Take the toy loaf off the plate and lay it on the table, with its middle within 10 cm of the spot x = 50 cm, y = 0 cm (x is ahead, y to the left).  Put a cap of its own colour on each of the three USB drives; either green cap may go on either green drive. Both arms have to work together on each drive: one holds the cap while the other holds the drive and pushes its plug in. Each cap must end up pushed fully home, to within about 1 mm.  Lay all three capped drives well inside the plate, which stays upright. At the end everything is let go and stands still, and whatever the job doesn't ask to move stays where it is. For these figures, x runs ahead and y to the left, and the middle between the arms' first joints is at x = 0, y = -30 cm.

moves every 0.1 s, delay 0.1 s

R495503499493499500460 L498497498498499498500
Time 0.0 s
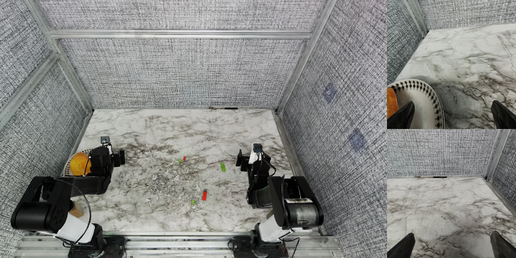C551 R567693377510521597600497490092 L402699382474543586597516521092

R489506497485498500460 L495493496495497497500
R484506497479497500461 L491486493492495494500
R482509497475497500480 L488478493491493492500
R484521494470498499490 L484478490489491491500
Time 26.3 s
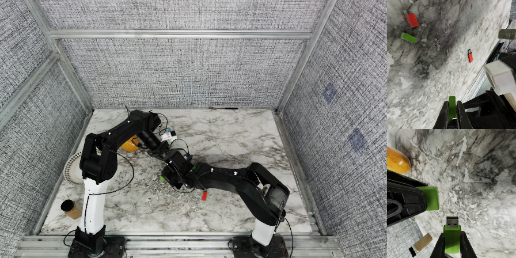C551 R469702351444575535562566458017 L475697365559571461561429464007

R490484509505498505490
R490483509505498505490
R490484509505499505490
R490484510506499505490
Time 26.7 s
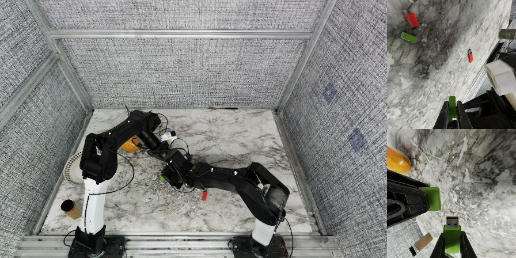C551 R469701351443575534562566458017 L475697365559571461561429464007

R491485509505499504490
R494489507504499503490
R497494504
hold
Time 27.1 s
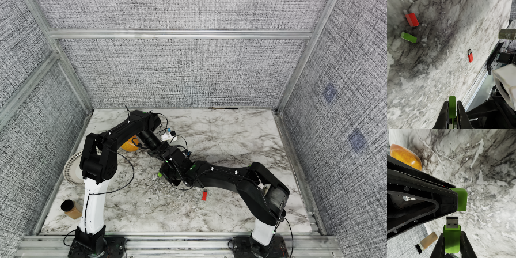C551 R467698353440571537560570462017 L475697365559571461561429464007

hold
R501502499
R501502499
R501502499
R501502499
R501502499
R501502499
R501502499
R501502499
R501502499
R501502499
R501502499
R501502499
R501502499
R501502499
R503503500
R504504501
R505503503
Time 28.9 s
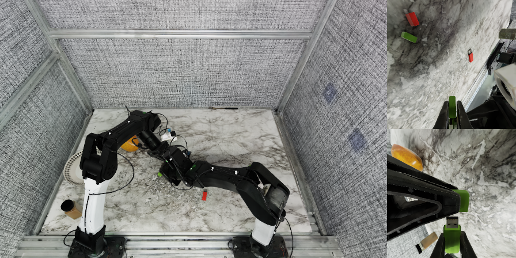C551 R467698353440571537560571462017 L474697365559571461561429464007

R505501505
R503499504
R501499502
hold
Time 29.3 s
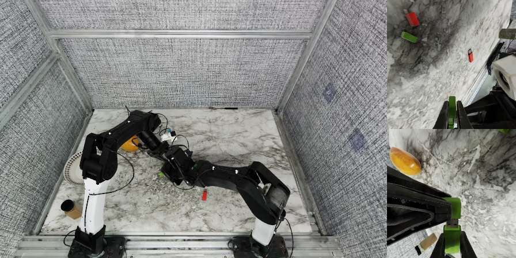C551 R468699354440571537560570461017 L474697365559571461561429464007

hold
R501498501500500500490
R501498501499501500490
R502498503
R503498505
R504498506
R503498506
R502498503
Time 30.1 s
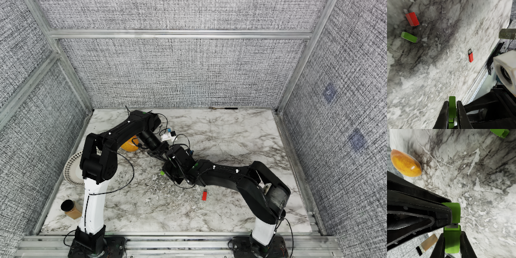C551 R469699355440571537559571461017 L474697365559571461561429464007

R501498503
R501498503
R501498503
R501498503
R501498503
R501498503
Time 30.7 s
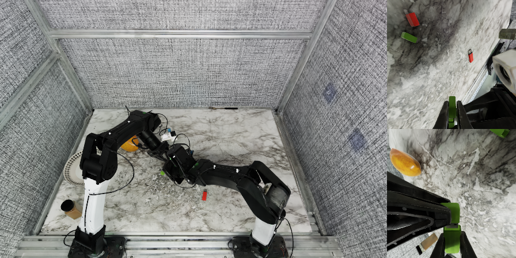C551 R469699355440571536559570461017 L475697365559571461561429464007

R501498503
R500498503
R500498503
R500498503
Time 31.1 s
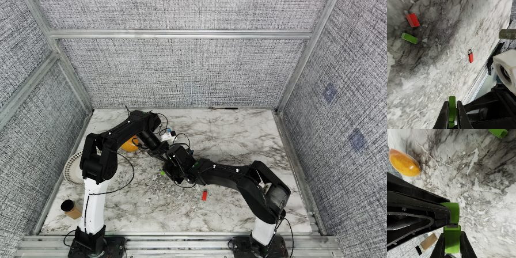C551 R469699355440572536560570460017 L475697365559571461561429464007

R500498502
R500498502
R500498502
R500498502
R500498502
R500498502
R500498502
R500498502
R500498502
R500498502
R500498502
R500498502
R500499501
R500498501
R498499497
R496500494500500500490
R496501493
R495500491
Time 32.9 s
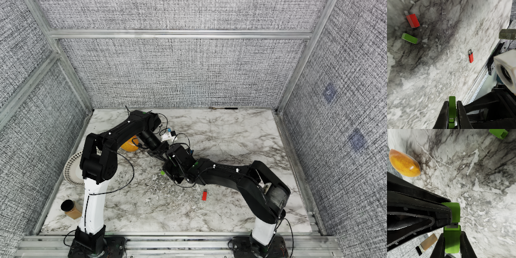C551 R469699356440572536560570461017 L475697365559571462561429464007

R494499490
R495498492
R497496494
R498496495
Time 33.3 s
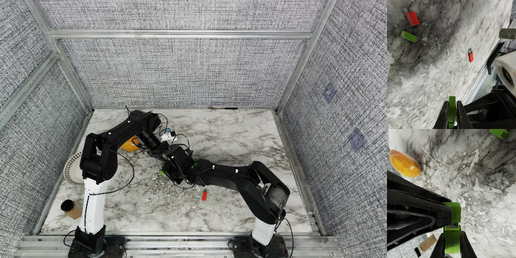C551 R469699355441572537560570461017 L474697364559571461561429464007

R498496495
R498497496
R499497497
R499497496
R498499494497498501490
R498499493497498501490
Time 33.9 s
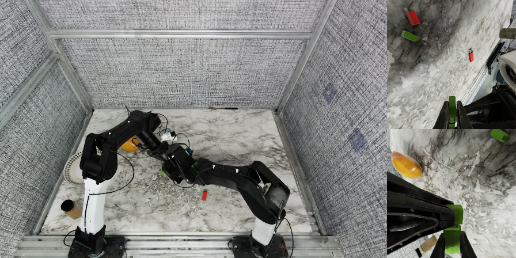C551 R469698356441571538560570461017 L474697364559571461561429464007

R498498493497498501490
R498499493498498501490
R498499494498498501490
R498499494
R498499494
R498499494
R498499495
R499499496
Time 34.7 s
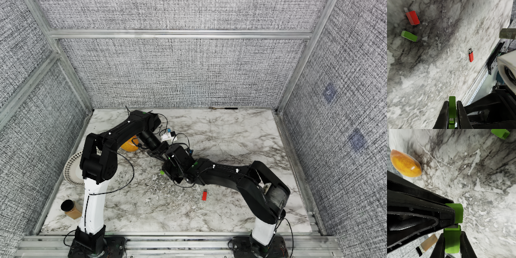C551 R469698356441572537560570461017 L474697364559571461561429464007

R500499497
R500499498
hold
hold
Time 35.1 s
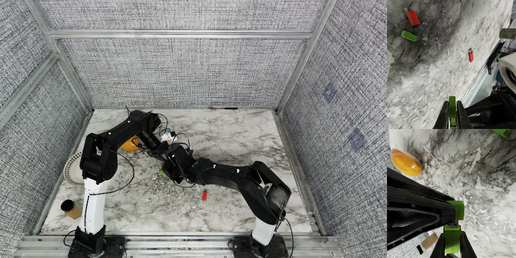C551 R469697355440571536560570461017 L474697364559571461561429464007

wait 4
R498501497
R497501494
R497501494
R496501494
R497501496
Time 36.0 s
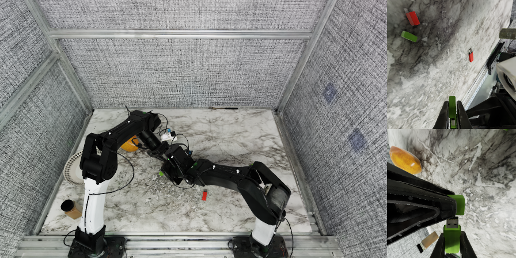C551 R468697354440572535560570460017 L474697365559571461561429464007

R499503499
R501504502
R502504504
R502504505
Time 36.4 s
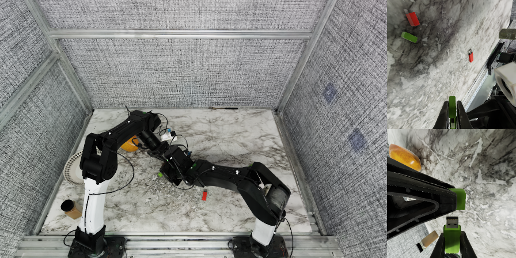C551 R467697353440572535560570460017 L474697365559571461561429464007

R502504504
R502503504
R501504503
R501504503
R501504503
R501504503
R501504503
R501503503
R501504502
R501504502
R501504501
R501505500
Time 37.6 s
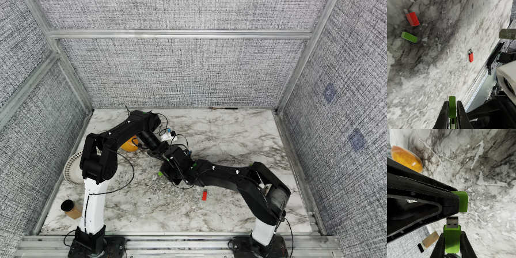C551 R467697354439571536559570461017 L474697365559571461561429464007

R501505499
R501504499
R501503499
R501502499
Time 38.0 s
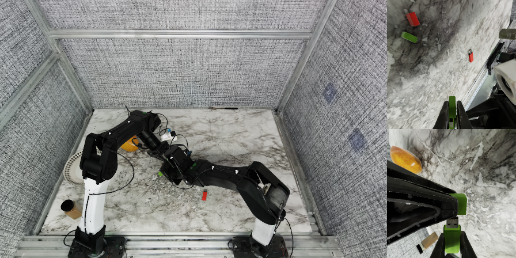C551 R467698354440571536560570461017 L474697365559571461561429464007

R501502499
R501502499
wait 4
R500500501
R501499502
R502499503
R502499504
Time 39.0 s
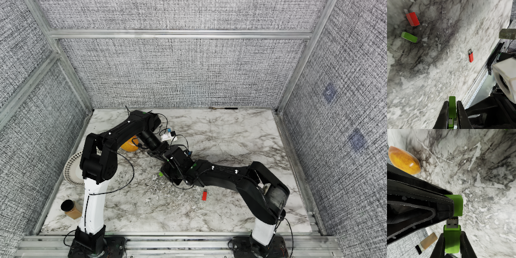C551 R468698354440572536560570461017 L474697365559571461561429464007

R502498504
R501499503
R501498503
R500498503
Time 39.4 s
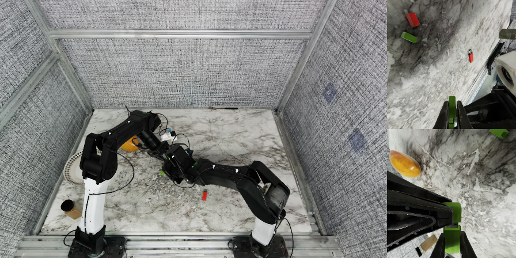C551 R469699356441572537560570460017 L474697365559571461561429464007

R500498502
R500498502
R500497502
R500497502
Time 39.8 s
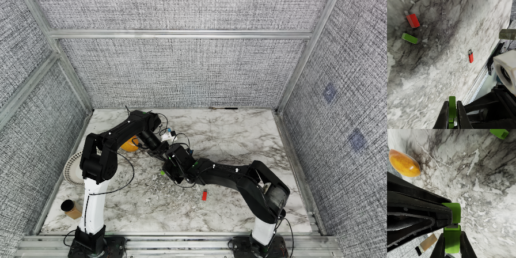C551 R469699356440572536560570461017 L475697365559571462561429464007

R499498502
R500498502
R499497502
R499497502
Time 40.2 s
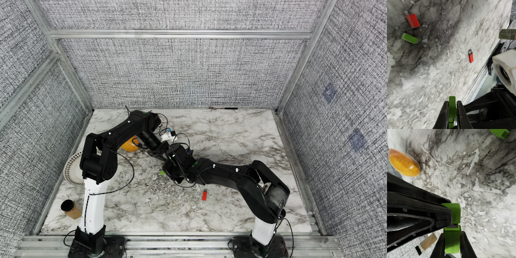C551 R469699356440572535560570461017 L475697365559571462561429464007

R499497502
R499497502
R500497502
R500498502
